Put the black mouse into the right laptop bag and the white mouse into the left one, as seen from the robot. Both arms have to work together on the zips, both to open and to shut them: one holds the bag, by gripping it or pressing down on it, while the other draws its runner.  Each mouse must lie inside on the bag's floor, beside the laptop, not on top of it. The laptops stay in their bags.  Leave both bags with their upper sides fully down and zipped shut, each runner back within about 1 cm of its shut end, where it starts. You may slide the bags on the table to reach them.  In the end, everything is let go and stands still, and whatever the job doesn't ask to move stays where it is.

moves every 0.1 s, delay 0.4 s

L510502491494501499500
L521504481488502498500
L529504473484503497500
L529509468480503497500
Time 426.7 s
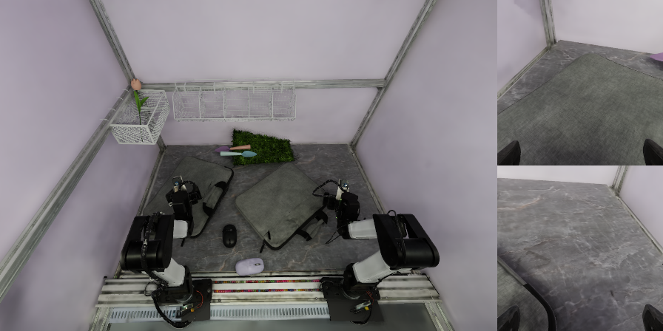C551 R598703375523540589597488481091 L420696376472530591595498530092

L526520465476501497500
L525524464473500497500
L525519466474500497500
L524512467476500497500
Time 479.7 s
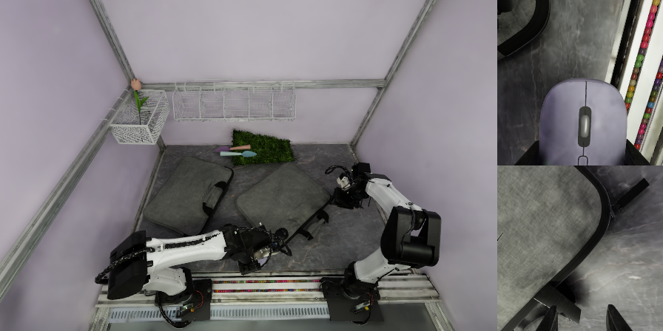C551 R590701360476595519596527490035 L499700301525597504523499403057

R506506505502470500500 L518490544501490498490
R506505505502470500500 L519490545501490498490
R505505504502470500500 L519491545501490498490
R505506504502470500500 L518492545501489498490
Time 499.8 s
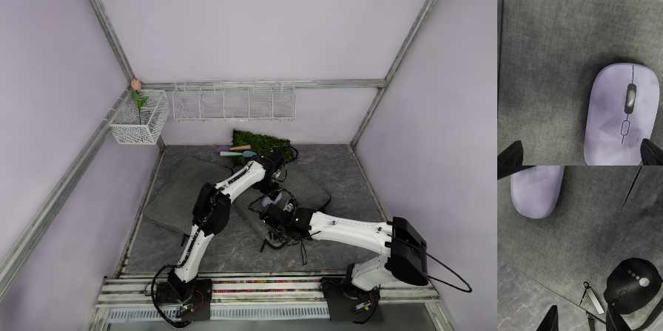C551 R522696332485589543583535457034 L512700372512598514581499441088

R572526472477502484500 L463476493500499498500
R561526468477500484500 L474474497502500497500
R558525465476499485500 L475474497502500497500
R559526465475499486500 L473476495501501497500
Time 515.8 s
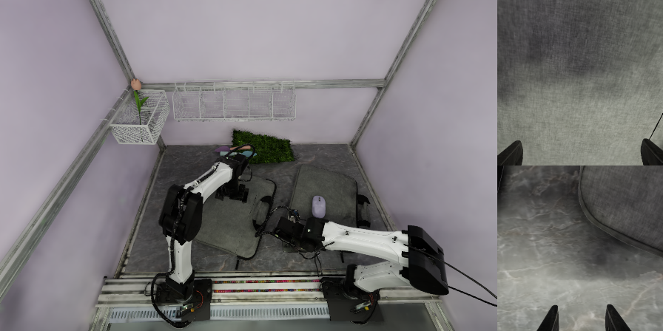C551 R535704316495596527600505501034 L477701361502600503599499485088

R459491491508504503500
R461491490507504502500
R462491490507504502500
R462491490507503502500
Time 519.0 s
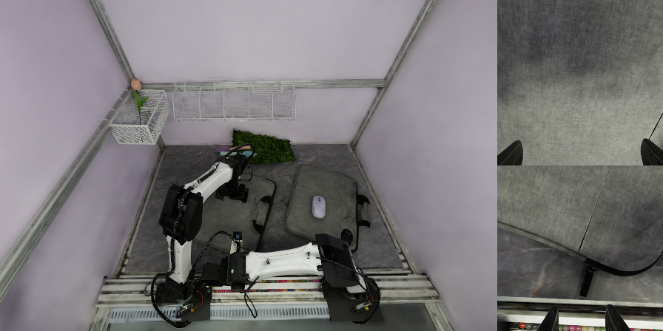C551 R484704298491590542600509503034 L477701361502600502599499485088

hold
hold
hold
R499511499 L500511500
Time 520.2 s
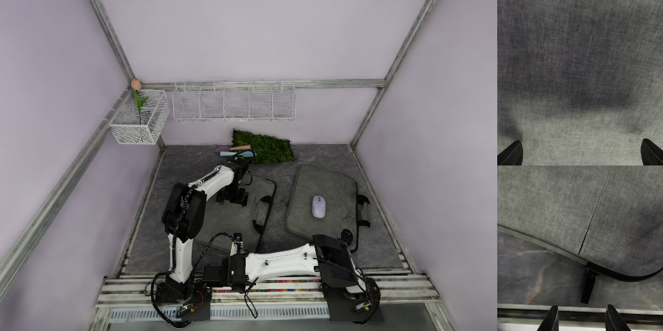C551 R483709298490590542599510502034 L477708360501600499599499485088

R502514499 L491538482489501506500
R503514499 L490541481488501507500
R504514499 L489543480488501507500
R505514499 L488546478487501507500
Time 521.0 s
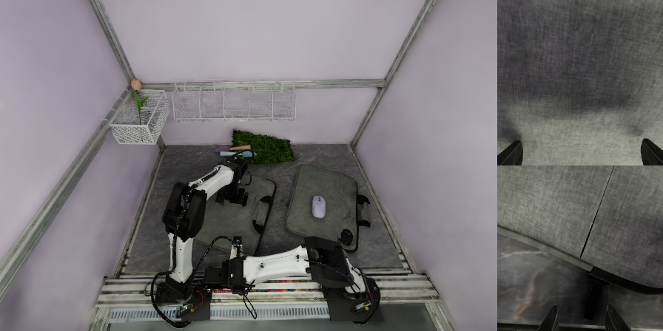C551 R482716298489590542599511502034 L477708360501600498599498486088

R502504500 L488546475487501508500
R502504499 L488546475487501508500
R502504499 L487547476486501508500
R502504500 L487547476487501508500
R502504499 L487547476486501508500
R502504499 L487546476487501508500
R502500500499500499495 L487547476487501508500
R502496500499500499495 L487546476487501508500
R502496500499500499492 L487547476487501508500
R502496500499500499492 L488547476487501508500
R501498500499500499492 L487547476487501508500
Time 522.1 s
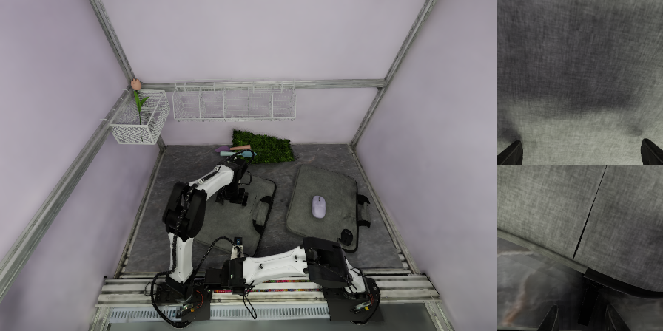C551 R483717298490590542599510502033 L477708360501600497599498486088

R501499500499500499492 L488547476487501508500
R501499500499500500492 L488547476487501508500
R501499500499500500492 L488547477487501508500
R501499500499500499493 L488547477487501508500
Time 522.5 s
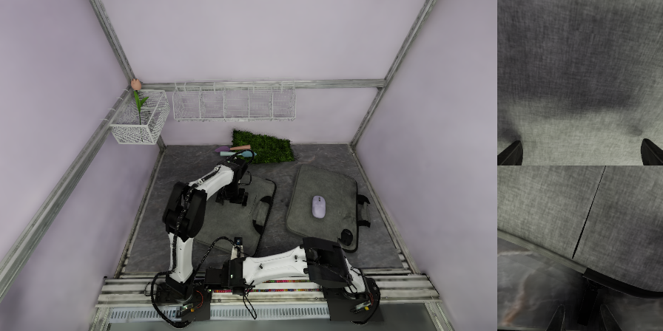C551 R483717298490590542599510502023 L477708360501600497599498486088

R500499500499500500494 L487547476487501508500
R499498500499500500495 L487547475487501508500
R497498500499500501495 L487547476487501508500
R497498499499500501495 L488547477487501508500
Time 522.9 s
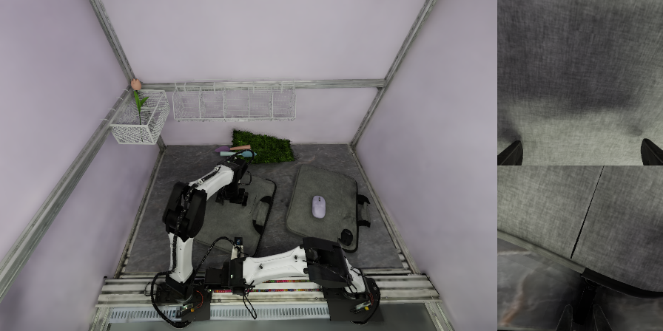C551 R484717298491590542600509501012 L477708360501600497599498486088

R497498499499500501495 L488547477487501508500
R497498499499500501506 L487547476487501508500
R497498499 L487547476487501508500
R497498498 L487547476487501508500
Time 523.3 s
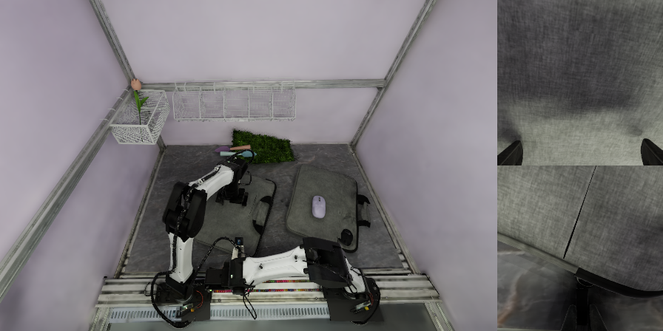C551 R484717298492590542600508501008 L477708360501600497599498486088

R497498498 L488547477487501508500
R497499499 L488547476487501508500
R497499499 L488547476487501508500
R497500499 L487547476487501508500
R497500499 L488547476487501508500
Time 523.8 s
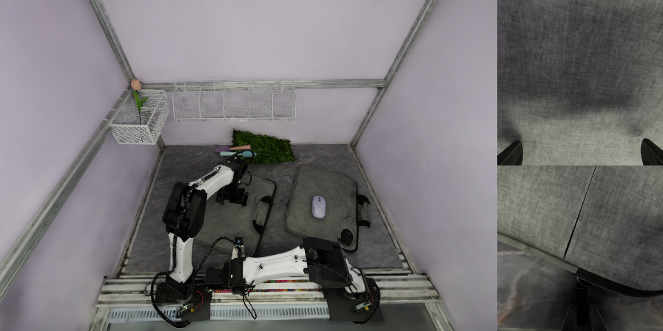C551 R484717298492590542600508501008 L477708360501600497599498486088

R497500500 L488547476487501508500
R497500499 L488546477487501508500
R497499499 L488546476487501508500
R497499500 L487547476487501508500
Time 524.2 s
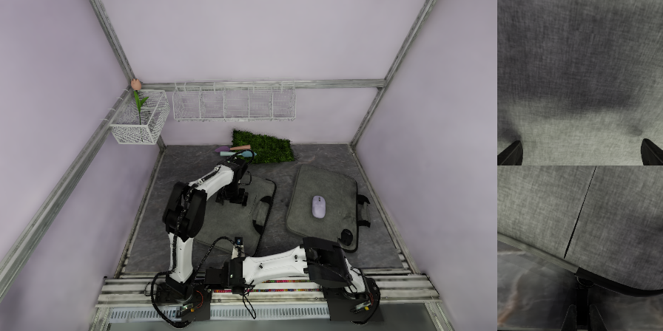C551 R484717298493591542600507501008 L477708360501600497599498486088

R498499500 L487547476486501508500
R498499500 L487547476486501508500
R497499500 L487547476487501508500
R498499500 L487546476487501508500
R498499500 L487547476487501508500
R509498496499496501490 L488547476487501508500
R520497493497492500492 L487547476487501508500
R531497491496486499493 L487546476487501508500
R540497490495481496493 L488547477487501508500
R543497493495477494493 L488547477487501508500
R546497497496474492493 L488547476487501508500
R547499502495472491493 L487547476487501508500
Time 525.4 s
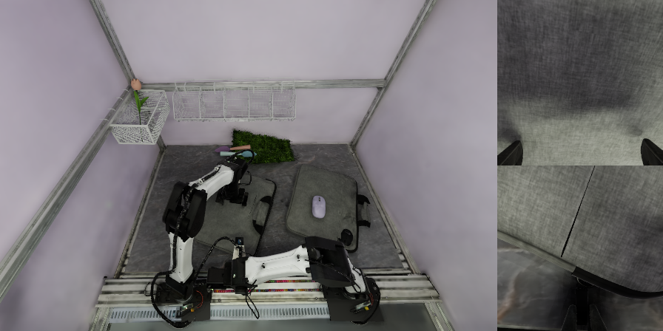C551 R486717298489591541599509505008 L477708360501600497599498486088

R549501508495471489493 L487547476487501508500
R547502516496471488493 L488547476487501508500
R545503522497470487493 L488547476487501508500
R541504528499470487493 L488547477487501508500
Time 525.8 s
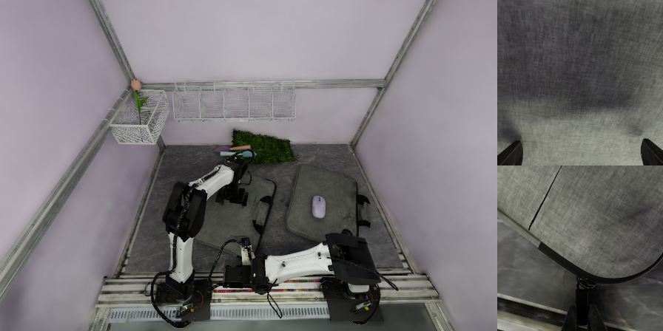C551 R494716296480592535596510527008 L477708360501600497599498486088

R538504533501470487493 L488547477487501508500
R534502538503473489493 L487547476487501508500
R531500541504476491493 L487547476487501508500
R529498542505479494493 L487547476487501508500
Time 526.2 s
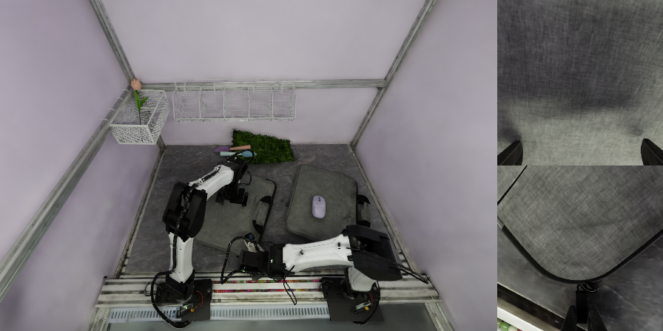C551 R503715300477595523586509551008 L477708360501600497599498486088

R528497541505480495493 L488547477487501508500
R527498541505480496493 L488547476487501508500
R527498541504481496493 L488547476487501508500
R526498542504481496493 L487547476487501508500
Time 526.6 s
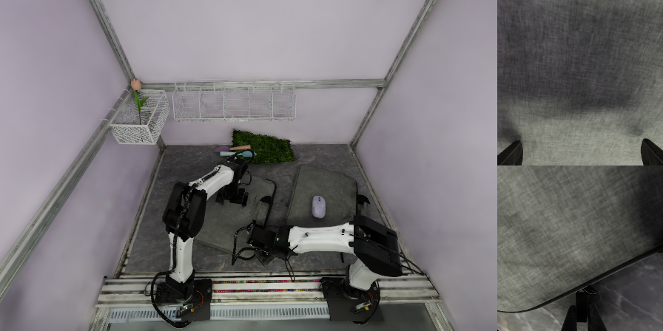C551 R510716313479596516573505568008 L477708360501600497599498486088

R524497543504482497493 L488547476487501508500
R522498545504483497493 L488547477487501508500
R522499546504483497493 L488547477487501508500
R521499547505484497493 L488547476487501508500
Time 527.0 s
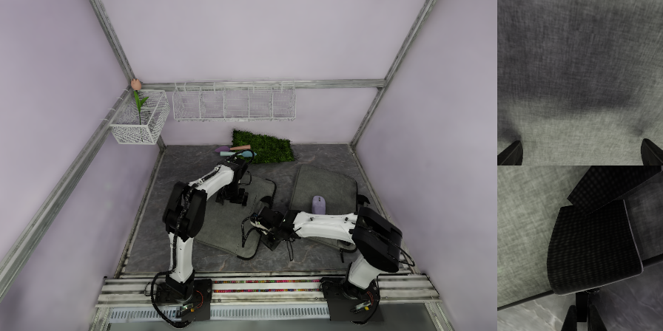C551 R516716325477596513561504579008 L477708360501600497599498486088

R521498547506484496493 L487547476487501508500
R521498548509485495493 L487547476487501508500
R521497551512485495493 L487547476487501508500
R522497554514486494493 L488547476487501508500
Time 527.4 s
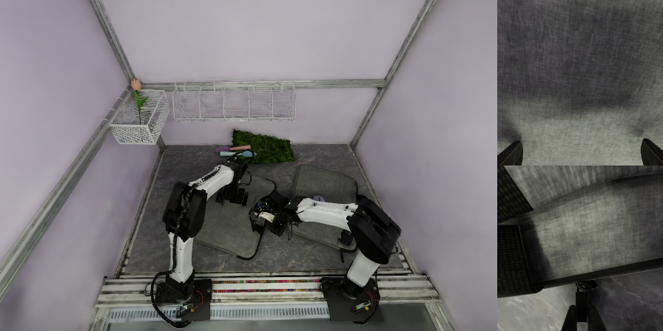C551 R521716338475596509548505587008 L477708360501600497599498486088

R523495559517486494493 L488547477487501508500
R524494563519486494493 L488547477487501508500
R524493566521487495493 L487547476487501508500
R524492568522487495493 L487547476487501508500
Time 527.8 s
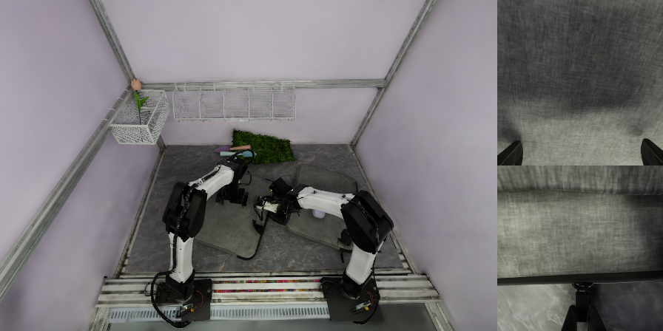C551 R525716349474596505534504594008 L477708360501600497599498486088

R525491570523487495493 L487547476487501508500
R524489572524485496493 L488547476487501508500
R524489571524484497493 L488547476487501508500
R521489565523480497493 L488547477487501508500
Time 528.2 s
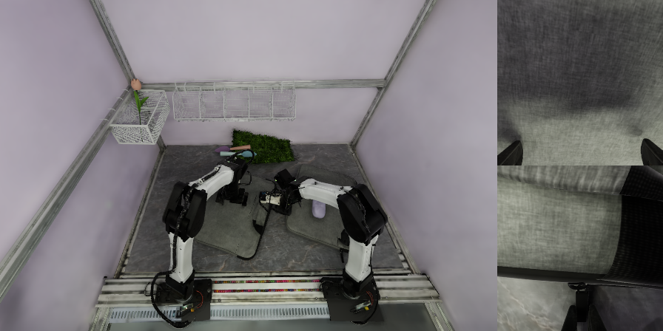C551 R529717360473596507520499598008 L477708360501600497599498486088

R518490557521476497493 L488547477487501508500
R514491550518473498493 L487547476487501508500
R511492544515471498493 L487547476487501508500
R506494537512471499493 L487547476487501508500
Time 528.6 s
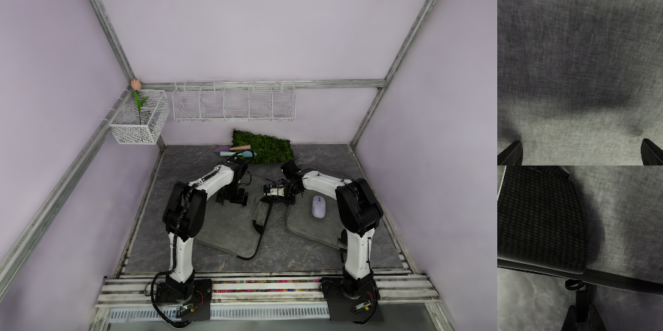C551 R533717374470594513507489599008 L477708360501600497599498486088

R503495529509472499493 L488547477487501508500
R500495522507475499493 L488547476487501508500
R499496512505481499493 L487547476487501508500
R498496508504484500492 L487547476487501508500
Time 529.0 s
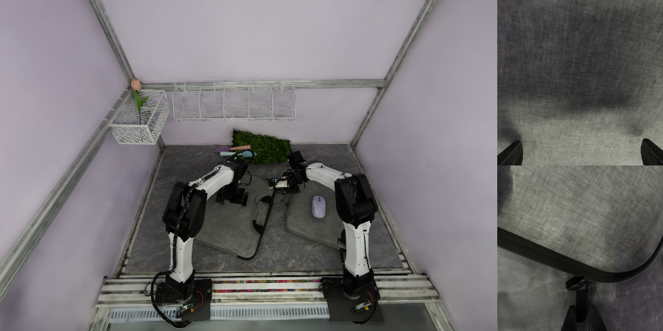C551 R537716388465592517486477596008 L477708360501600497599498486088

R498497506503486500492 L488547477487501508500
R497497509503487500492 L488547477487501508500
R497498509502487500492 L488547476487501508500
R497498508502487500492 L487547476487501508500
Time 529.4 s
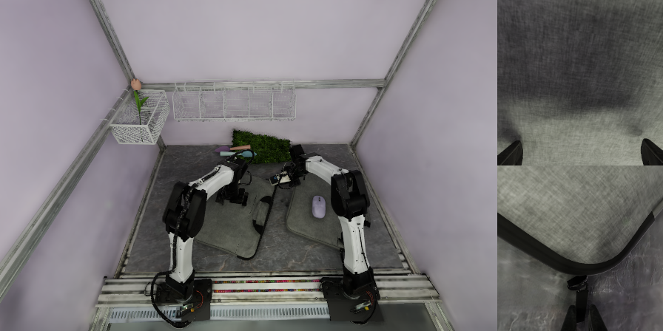C551 R537716396462591513467473591009 L477708360501600497599498486088

R497498507502487501492 L487547476487501508500
R498499503502490501492 L488547476487501508500
R500499500501493501492 L488547476487501508500
R500498499501495501492 L488547476487501508500
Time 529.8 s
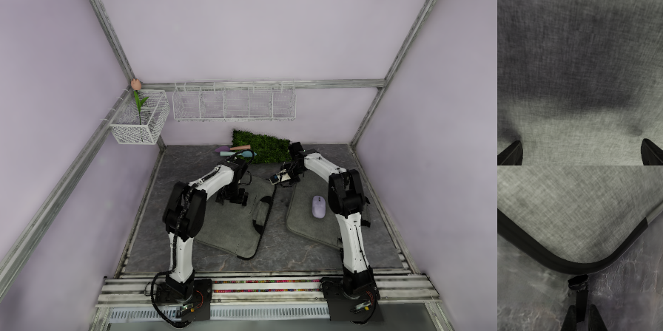C551 R536715399461591510458473587009 L477708360501600497599498486088

R501498500501496501492 L488546476487501508500
R501499500501496501492 L488547476487501508500
R501499500501497500492 L488547476487501508500
L487547476487501508500
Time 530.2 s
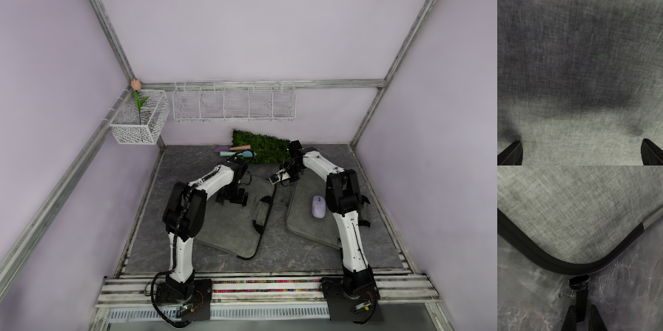C551 R535715400460591508453472584009 L477708360501600497599498486088

L488547476487501508500
L488547477487501508500
L488547477487501508500
L488547476487501508500
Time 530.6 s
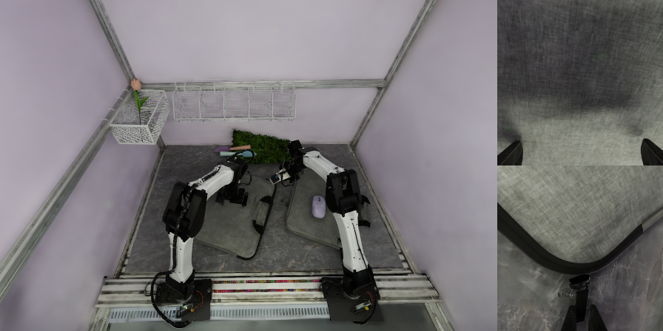C551 R535715400459591508451471582009 L477708360501600497599498486088

R502501501499501500538 L490535482492501505500
R503501502499501500538 L493523488497501503500
R503488500499502500528 L497514495501501501500
R503481492495502499500 L499504500505501500500
